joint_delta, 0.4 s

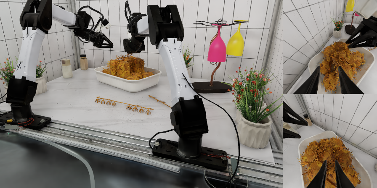R joints 36 131 116 -17 -1 1, 524 84 183, 68 51 -53, 60 -80 0, 19. L joints 4 120 104 -27 50 43, 543 211 208, 50 -74 -45, -86 -50 -12, 42. Camera -503 -342 385, 87 31 -37, 34 -94 -1

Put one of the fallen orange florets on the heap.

R511534544519506502481 L500500500500500500501
